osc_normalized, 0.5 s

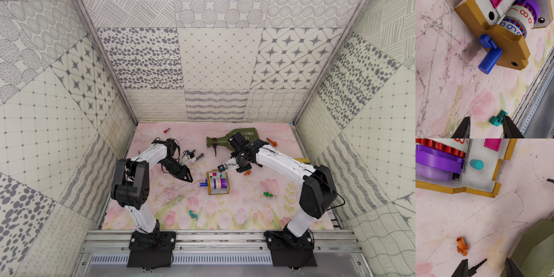R 313 -90 129, 29 9 -95, 88 36 30, 36. L 251 156 93, -25 -60 -76, -50 -59 63, 32. Camera -128 62 882, 63 0 -77, 0 -100 0

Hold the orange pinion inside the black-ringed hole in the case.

[0.151, -0.269, -0.130, -0.158, 0.323, 0.085, 0.25, -0.025, 0.090, 0.082, 0.021, -0.060, 0.369, 0.28]
